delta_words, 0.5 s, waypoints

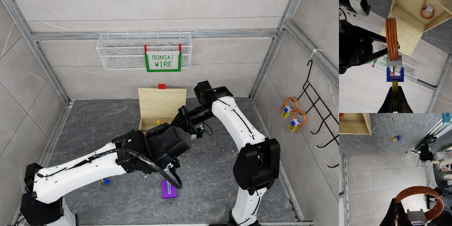R -2 604 438, -86 48 -18, 17 -6 -98, 5. L -34 532 390, 2 46 89, -89 41 -19, 7. Camera 885, -1 76 65, 100 1 0

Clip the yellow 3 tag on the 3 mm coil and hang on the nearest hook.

R left 1 up 3 near 1 tipleft 1 close 5 L right 6 down 10 away 1 tipleft 1 close 7
